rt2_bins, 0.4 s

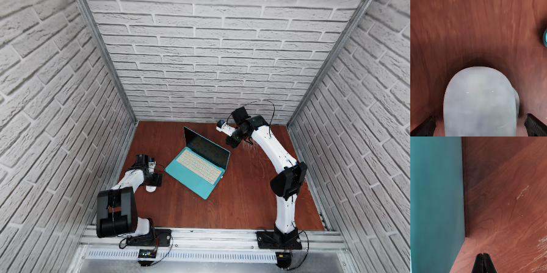R 420 -67 207, 24 35 -91, 82 -57 -1, 0. L 270 348 20, 26 0 -97, -1 -100 0, 91. Camera -99 65 918, 62 -1 -79, 2 -100 3

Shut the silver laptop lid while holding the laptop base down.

0 129 128 128 128 127 127 255 135 100 159 122 102 95 1
